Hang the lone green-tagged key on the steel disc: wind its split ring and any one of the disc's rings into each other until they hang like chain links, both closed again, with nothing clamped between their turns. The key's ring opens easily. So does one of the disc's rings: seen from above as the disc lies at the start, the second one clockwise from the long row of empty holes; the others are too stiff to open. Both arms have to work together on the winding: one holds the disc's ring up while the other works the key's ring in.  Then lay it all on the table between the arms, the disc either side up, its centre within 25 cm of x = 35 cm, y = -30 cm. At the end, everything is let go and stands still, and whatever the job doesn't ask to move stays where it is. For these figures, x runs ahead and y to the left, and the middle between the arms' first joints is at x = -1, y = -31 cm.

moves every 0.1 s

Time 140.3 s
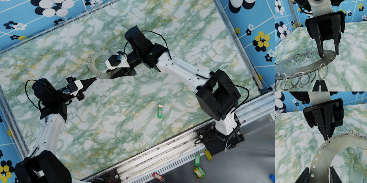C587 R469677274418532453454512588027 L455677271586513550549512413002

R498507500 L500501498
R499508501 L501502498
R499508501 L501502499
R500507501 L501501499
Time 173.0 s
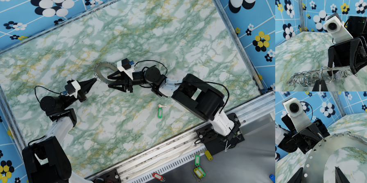C587 R467682268401497487487551585041 L455678271582501557557500418002

R525495502
R529492502 L499502501
R533487497498505495500 L504496505497498500498
R534479491498510490500 L509489509495496500498
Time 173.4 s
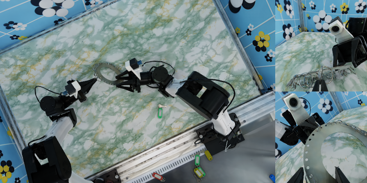C587 R477685267401502489492556583042 L455678271582501558558501418002

R534472488498515488500 L515484512495496499498
R530470491500518487500 L520480514496496499498
R529482492499520485500 L522483516497495499498
R531494493497522482500 L522486517496495498498
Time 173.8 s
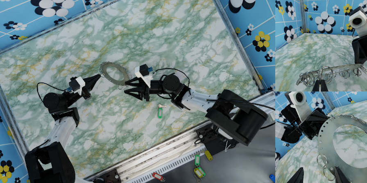C587 R487676261401514501510559581042 L461673275580502560560501420002

R533501494496523480500 L521487519497494498498
R534503496496523479500 L521485520498494497498
R534504498496524479500 L521484521499494497498
R535508497495525478500 L521484521499495498498
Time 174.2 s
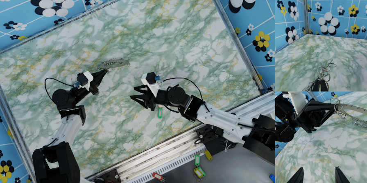C587 R494674256407531517533558575042 L468671280576502564564499424002

R536513495494525477500 L511485516499492498498
R538516495494526477500 L500487511499488499498
R539517496494526477500 L491488506499485499498
R538515496495527477500 L488489503498484499498
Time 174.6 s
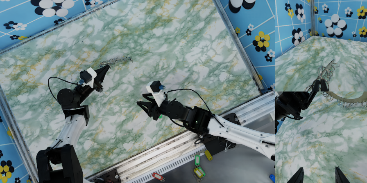C587 R502678249420552529557552563042 L469669283569501572572500431002

R536510497496527479500 L487490503498484499498
R533503498497527481500 L486491503499483499498
R532501499498528482500 L487492502499483499498
R532502498498528482500 L488492502499484499498
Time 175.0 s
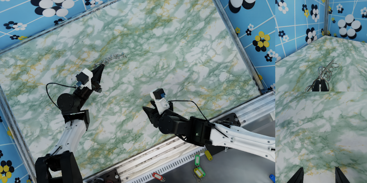C587 R509682243439570538578541548042 L464667284556503583583499444002

R531505497498528482500 L489490502500484499498
R532510496498527481500 L489488502500484499498
R532512495499527481500 L493490501500489499498
R531511494499526481500 L497491500500493499498
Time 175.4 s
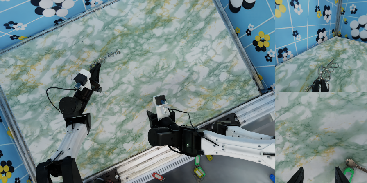C587 R515688237463582543592526529042 L461666284543502590590500457002

R528509494500525483500 L500494500500497499498
R525506496501523485500 L502497499
R523504498502520487500 L504497498
R519501500503516490500 L505497498
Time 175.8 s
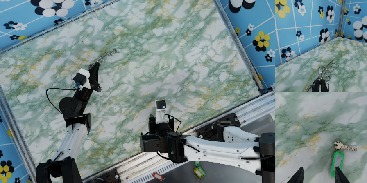C587 R519693233485588544599512510042 L460665285541503591591499459002

R516498502503513492500 L505496498
R514496502503511493500 L503496498
R511496502503509494500 L501498499
R510496500503508494500
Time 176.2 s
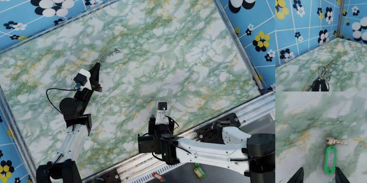C587 R521696231495589545600505500042 L461664284542502591591499458002

R510497500502507494500 L500502500
R509496500502506494500 L500502500
R508494502502504496500
R507493503502503497500
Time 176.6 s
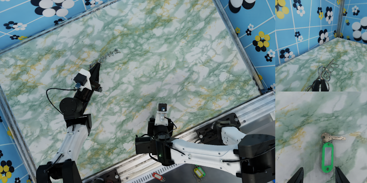C587 R522697230501590544600501496042 L461664284542502591591499458002

R507492504502502498500
R506491504503501498500
R506491505503501498500
R505491505503501498500
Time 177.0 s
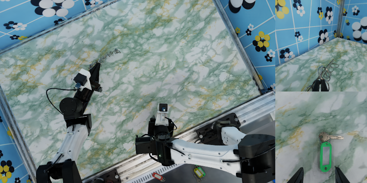C587 R523697230502590544600500495042 L461664284542502591591499458002

R504492505503500499500
R502493505
R502494504
R500494504
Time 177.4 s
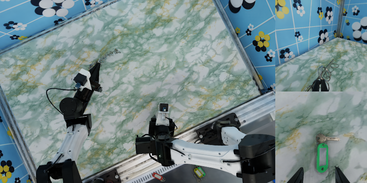C587 R524696230504589545600499495042 L461664284542502591591499458002

R499495503
R499497502
hold
hold
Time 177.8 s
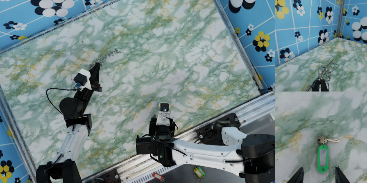C587 R524695231503588547600500495042 L461664284542502591591499458002

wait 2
R501505501499502500492
R502509503499503500492
R503513504499504500495
R504515504500504499500
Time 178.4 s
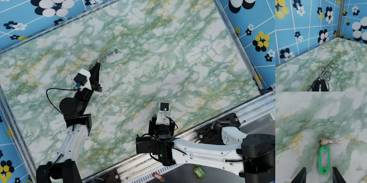C587 R523695232502589546600501493034 L461664284542502591591499458002

R506516503500504499500
R505517503500503498500
R505518504500502497500
R505518504499501497500
